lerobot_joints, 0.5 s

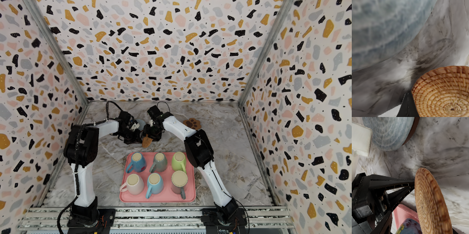R joints 38 139 120 -49 -27 45, 395 93 66, 0 57 -82, -2 -82 -57, 56. L joints -12 123 81 -37 29 -16, 403 136 13, 8 -52 -85, 0 -85 52, 0. Camera -137 -56 886, 65 -2 -76, -1 -100 2
{"right_j1.pos": 37.8, "right_j2.pos": 139.1, "right_j3.pos": 120.1, "right_j4.pos": -48.5, "right_j5.pos": -27.4, "right_j6.pos": 44.8, "right_grip.pos": 60, "left_j1.pos": -12.4, "left_j2.pos": 122.6, "left_j3.pos": 80.8, "left_j4.pos": -36.7, "left_j5.pos": 29.3, "left_j6.pos": -16.2, "left_grip.pos": 0}

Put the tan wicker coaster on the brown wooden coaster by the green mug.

{"right_j1.pos": 35.9, "right_j2.pos": 135.4, "right_j3.pos": 118.7, "right_j4.pos": -51.6, "right_j5.pos": -25.9, "right_j6.pos": 44.7, "right_grip.pos": 60, "left_j1.pos": -13.0, "left_j2.pos": 123.3, "left_j3.pos": 80.2, "left_j4.pos": -36.9, "left_j5.pos": 28.0, "left_j6.pos": -16.0, "left_grip.pos": 0}
